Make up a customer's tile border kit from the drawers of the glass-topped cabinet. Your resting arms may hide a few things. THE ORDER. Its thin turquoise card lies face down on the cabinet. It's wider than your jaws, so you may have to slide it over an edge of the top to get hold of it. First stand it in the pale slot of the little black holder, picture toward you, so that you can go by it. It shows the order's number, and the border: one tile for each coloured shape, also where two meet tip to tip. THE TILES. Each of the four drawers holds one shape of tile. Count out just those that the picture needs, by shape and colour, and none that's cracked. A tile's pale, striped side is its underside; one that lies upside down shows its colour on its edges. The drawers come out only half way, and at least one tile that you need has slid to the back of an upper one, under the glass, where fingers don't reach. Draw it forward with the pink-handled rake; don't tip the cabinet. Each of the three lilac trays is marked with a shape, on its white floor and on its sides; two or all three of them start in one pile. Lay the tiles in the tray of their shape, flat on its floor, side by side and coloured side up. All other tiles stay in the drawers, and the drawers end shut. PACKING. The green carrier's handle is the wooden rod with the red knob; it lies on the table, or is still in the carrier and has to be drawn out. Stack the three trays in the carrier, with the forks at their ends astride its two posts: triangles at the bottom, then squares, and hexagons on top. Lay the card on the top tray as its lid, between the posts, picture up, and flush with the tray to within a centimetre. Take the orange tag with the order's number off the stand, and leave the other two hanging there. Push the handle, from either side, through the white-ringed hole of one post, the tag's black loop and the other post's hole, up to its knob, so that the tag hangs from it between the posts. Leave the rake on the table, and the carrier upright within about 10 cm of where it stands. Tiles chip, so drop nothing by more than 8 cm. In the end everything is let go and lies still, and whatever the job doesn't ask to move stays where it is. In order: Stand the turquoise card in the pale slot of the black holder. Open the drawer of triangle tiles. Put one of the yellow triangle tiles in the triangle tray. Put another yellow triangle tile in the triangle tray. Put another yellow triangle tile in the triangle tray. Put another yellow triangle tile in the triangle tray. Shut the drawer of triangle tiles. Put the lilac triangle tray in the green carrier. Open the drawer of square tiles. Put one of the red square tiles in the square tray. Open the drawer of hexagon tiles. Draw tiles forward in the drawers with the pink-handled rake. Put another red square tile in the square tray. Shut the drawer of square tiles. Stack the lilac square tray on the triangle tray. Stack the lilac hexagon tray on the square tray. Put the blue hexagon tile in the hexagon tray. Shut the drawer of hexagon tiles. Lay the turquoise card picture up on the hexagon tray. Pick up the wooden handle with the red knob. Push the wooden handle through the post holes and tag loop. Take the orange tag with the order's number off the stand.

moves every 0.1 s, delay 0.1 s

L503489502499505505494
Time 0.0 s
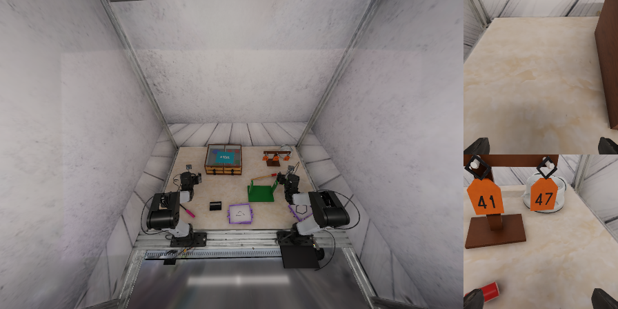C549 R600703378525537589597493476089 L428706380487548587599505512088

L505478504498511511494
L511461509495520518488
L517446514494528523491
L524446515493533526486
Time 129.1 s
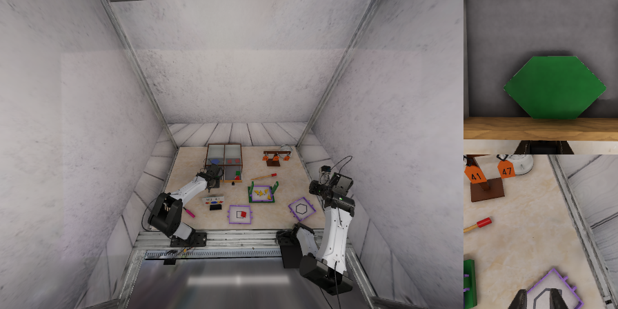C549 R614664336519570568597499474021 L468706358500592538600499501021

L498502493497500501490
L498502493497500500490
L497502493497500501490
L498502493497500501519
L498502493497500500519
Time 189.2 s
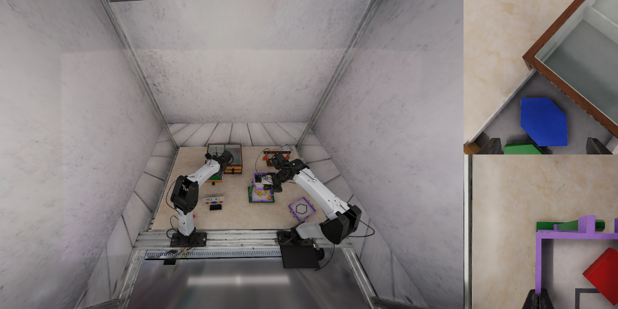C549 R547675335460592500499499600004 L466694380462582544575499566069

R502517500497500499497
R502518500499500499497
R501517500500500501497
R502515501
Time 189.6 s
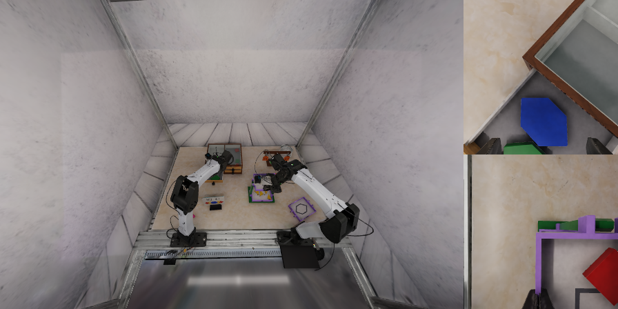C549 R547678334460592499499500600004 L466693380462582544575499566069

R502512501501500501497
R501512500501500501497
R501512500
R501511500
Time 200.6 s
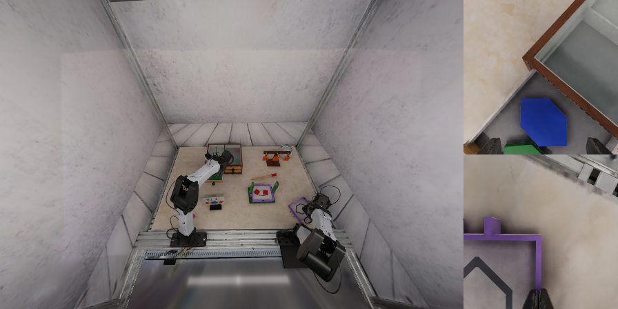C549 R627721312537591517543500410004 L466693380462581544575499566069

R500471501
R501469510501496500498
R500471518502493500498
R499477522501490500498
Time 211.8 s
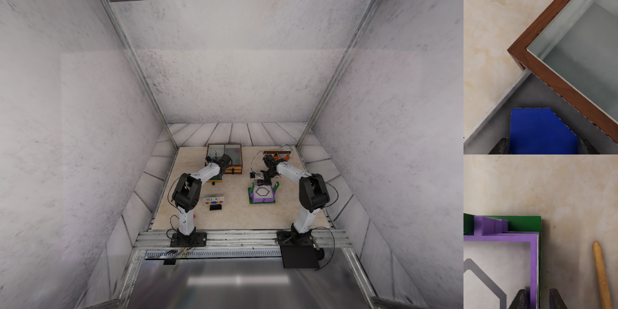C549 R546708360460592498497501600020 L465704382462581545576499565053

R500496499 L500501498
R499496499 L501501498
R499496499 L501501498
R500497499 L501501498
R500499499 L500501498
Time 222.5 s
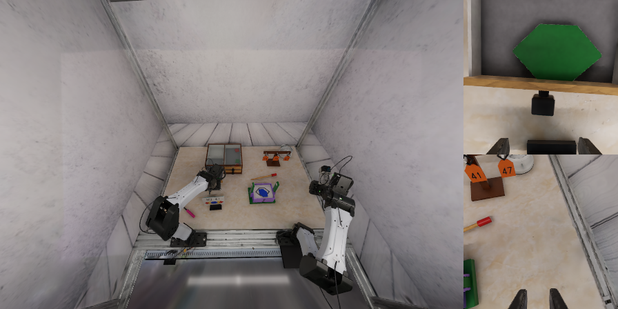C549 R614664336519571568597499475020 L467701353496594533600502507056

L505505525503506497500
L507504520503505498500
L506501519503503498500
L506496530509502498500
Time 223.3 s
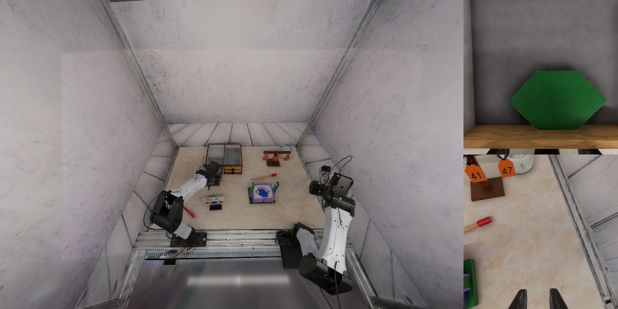C549 R614664336519571568597499475020 L468705364500591542600499500055

L504493561525499500500
L503491560524500499500
L503490557524500499500
L503488552522499499500
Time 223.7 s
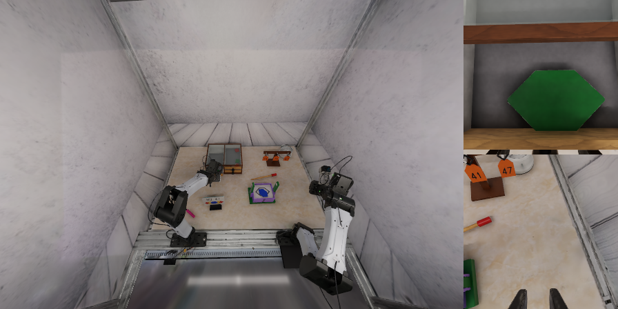C549 R614664336519571568597499475020 L468706377501583555600499499055

L503488547520499499500
L503488538516499499500
L502488532514500499500
L502488525511500499500
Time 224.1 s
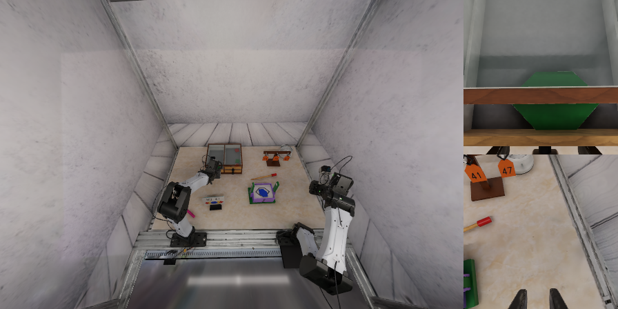C549 R614664336519571568597499475020 L468706384501578563600500500055

L502488521510499499500
L502489519509499499500
L502490517508499500500
L502490516507499500500
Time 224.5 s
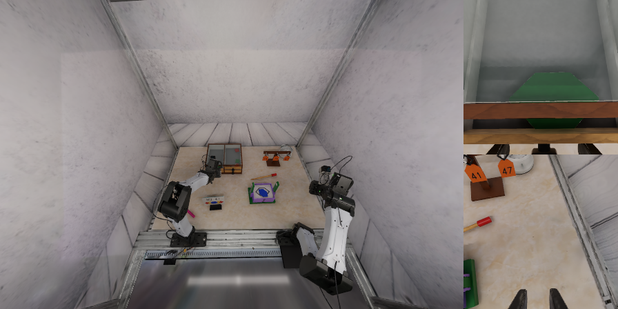C549 R614664336519571568597499475020 L468705385501576565600499499055

L501491516507499500500
L502491514506499500500
L502491512505499499500
L501491509504499499500
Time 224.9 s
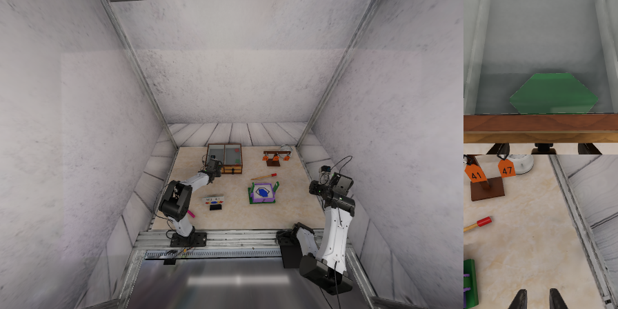C549 R614664336519571568597499475020 L468705388500574567600500500055

L501491507503500499500
L501493505
L501496503
hold
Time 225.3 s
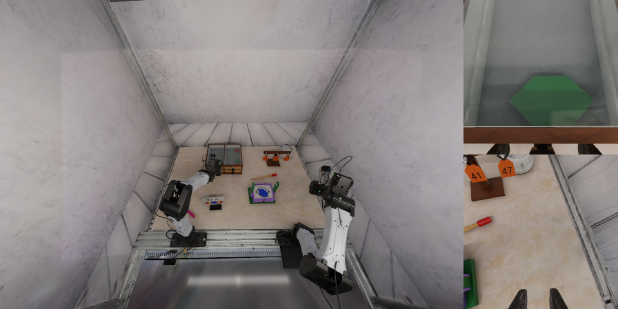C549 R614664336519571568597499475020 L469704389500572569600500500055

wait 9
L500493495
L500488490
L500481481500503499500
L500474472498507499500
L499477464493518498500
L498491457485528499500
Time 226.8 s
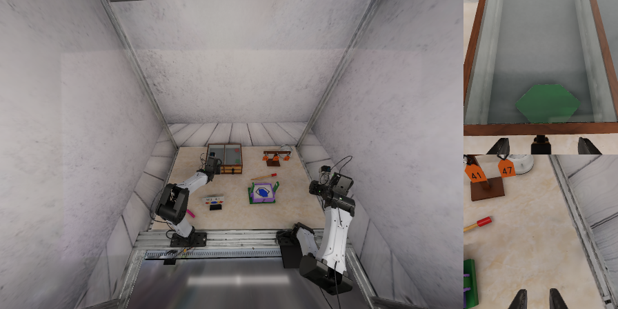C549 R614664336519571568597499475020 L469692388506567574600497495055

L497506453480535499500
L502513450478541499500
L509511446480545495500
L513506444482547493500
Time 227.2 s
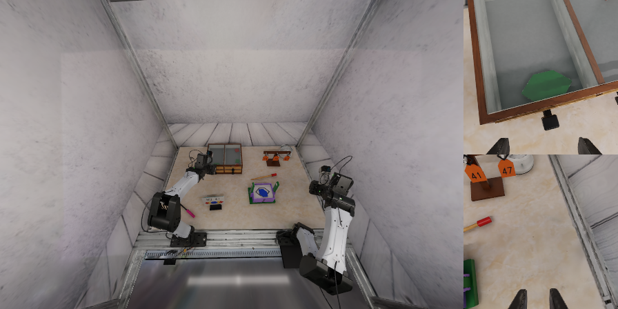C549 R614664336519571568597499475020 L464690382527575561594494466055

L514501439486547489500
L516498435488547487500
L516498428491547483495
L518496423493546481495
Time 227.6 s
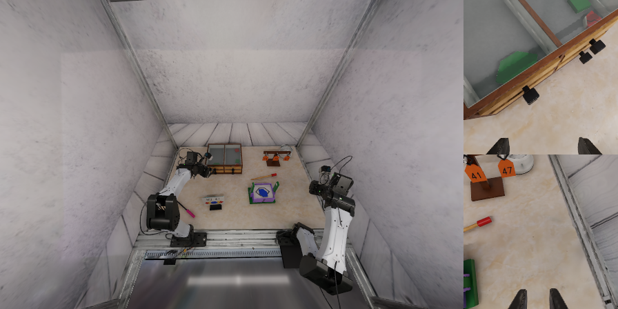C549 R614664336519571568597499475020 L464687372553574542573486433053

L519493418497544477500
L521490414499542474500
L523489407504539472500
L525490400506536470500
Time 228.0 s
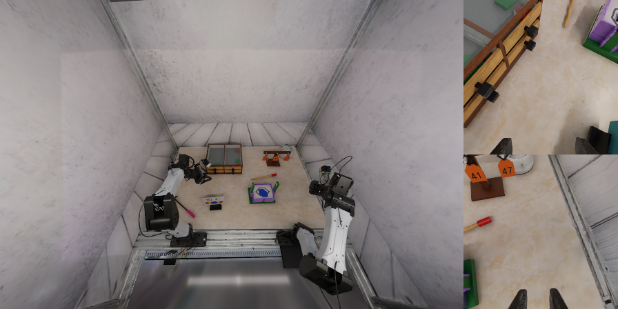C549 R614664336519571568597499475020 L464685357575563522539485409051

L526494404507529471500
L524493415508522473500
L520495438503514479500
L516495458498508484500
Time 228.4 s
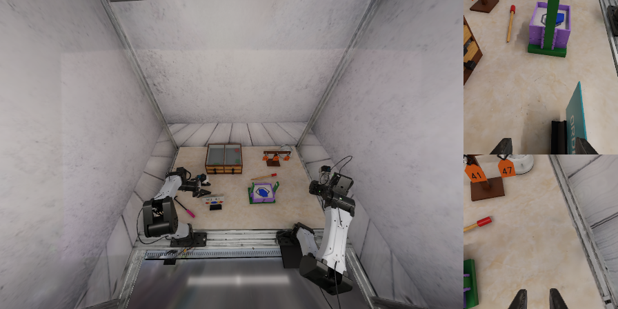C549 R614664336519571568597499475020 L468687336588547508512495401051

L513493472494503487500
L511493475490501489500
L510494476487500490500
L509493477487499490500
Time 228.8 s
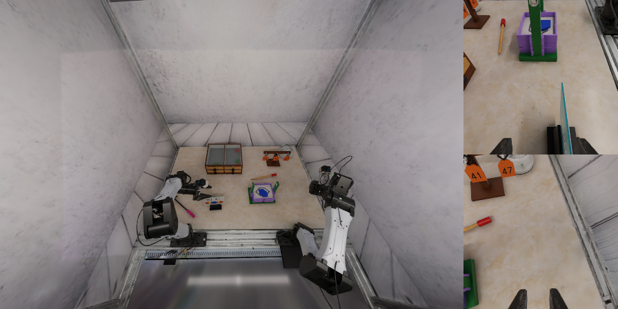C549 R614664336519571568597499475020 L469687335589544507507502400051

L509493477486499490500
L509494477485499490500
L508493479486499492500
L506493483488499494500
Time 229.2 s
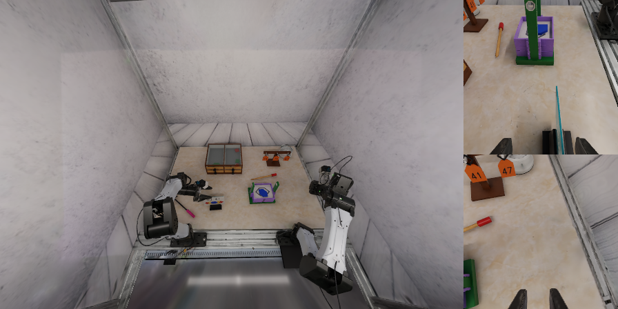C549 R614664336519571568597499475020 L470687332592540506508497400051

L505494487491499496500
L503496490493500498500
L502498493494500499500
L501500496496500500500
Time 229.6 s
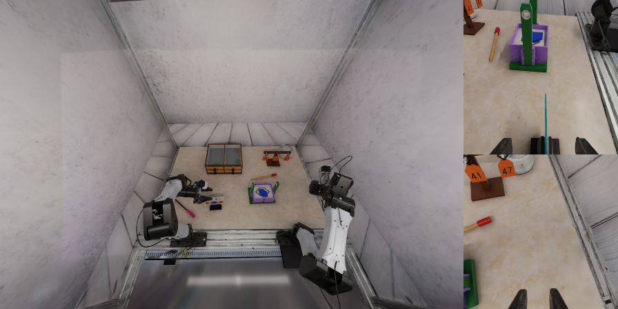C549 R614664336519571568597499475020 L471685330593537504508491401051

hold
hold
hold
L499509500500500501488
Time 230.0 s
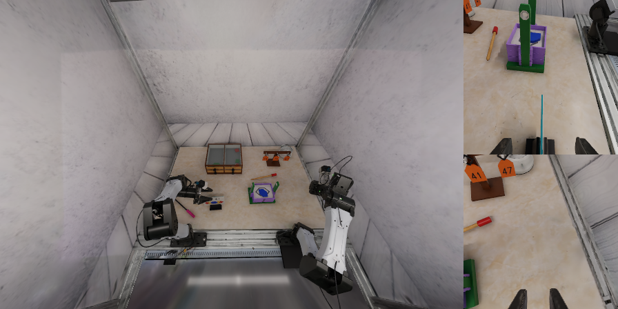C549 R614664336519571568597499475020 L471685329593536504508489401051

L499517500500501501488
L499525500500501501490
L498530502
L498527503503501501500
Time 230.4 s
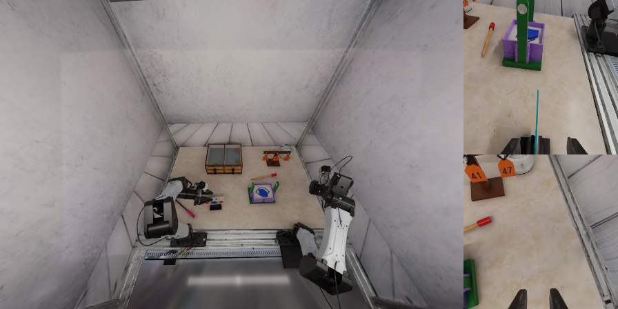C549 R614664336519571568597499475020 L472690327593536502508484402035

L498521505505501501500
L498513506506501502500
L498508506506501502500
L498506505505501502500
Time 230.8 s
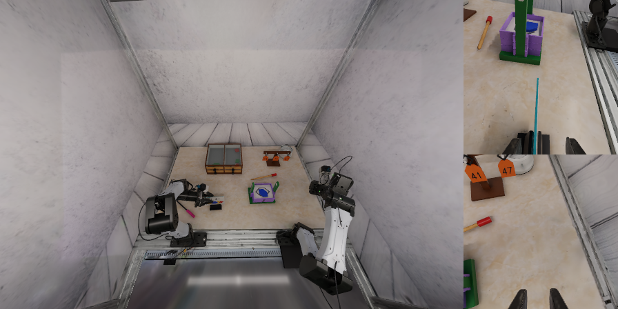C549 R614664336519571568597499475020 L472694327593536502508485401035

L498505504504501501500
L498505503504501501500
L498505503504501501500
L498505503503501501465
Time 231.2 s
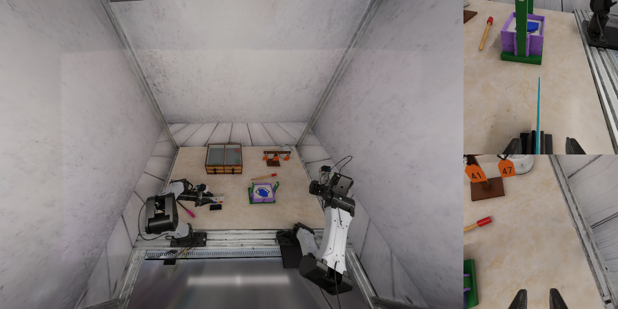C549 R614664336519571568597499475020 L472694328593536502508487401035

L499504502502501501465
L499503501501500501487
L499502499
L499502499
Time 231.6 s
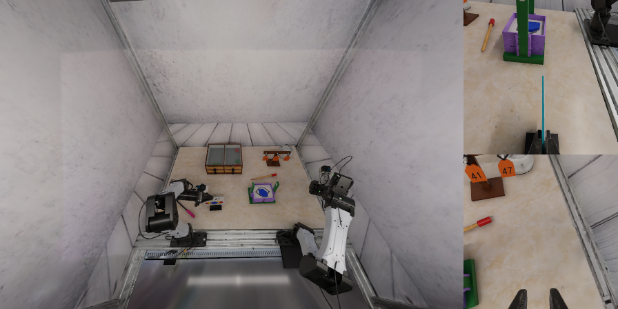C549 R614664336519571568597499475020 L471694329593536503507489401003

L499502499
L499502499
L499502499
L499496500
L499491500
L500483501
L500476502
L501475502498500500499
L503478502
L518470510486500501499
